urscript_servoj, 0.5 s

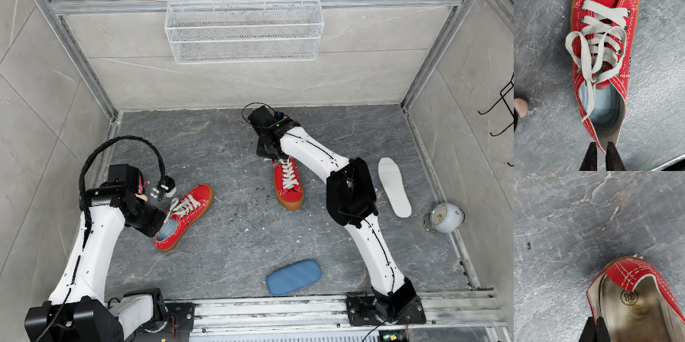R joints 34 141 125 -53 16 42, 494 -32 62, 44 -4 -90, -20 -98 -5, 3. L joints 5 68 53 -64 8 38, 223 300 128, 21 -13 -97, -54 -84 0, 10. Camera -102 36 900, 53 -1 -85, -3 -100 -1
servoj([0.5860, 2.4613, 2.1830, -0.9267, 0.2849, 0.7332]) # right
rq_move(247) # right
servoj([0.0946, 1.1829, 0.9170, -1.1120, 0.1464, 0.6555]) # left
rq_move(228) # left

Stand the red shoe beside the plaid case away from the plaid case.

servoj([0.5775, 2.4667, 2.1640, -0.8067, 0.3526, 0.7368]) # right
rq_move(140) # right
rq_move(229) # left
